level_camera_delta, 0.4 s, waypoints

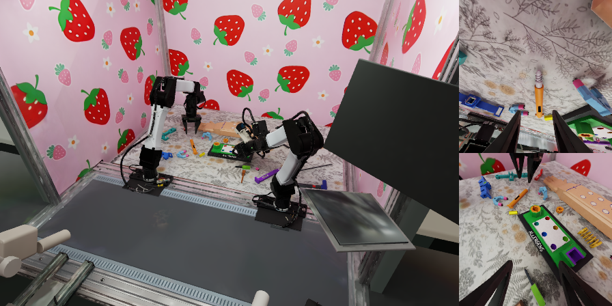R 50 774 1132, -55 57 60, 74 0 68, 71. L -207 802 1343, -6 97 -23, 97 11 23, 47. Camera 872, 0 58 82, 100 0 0

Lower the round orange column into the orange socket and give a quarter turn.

R500500500500500500499 L500515506494496501500
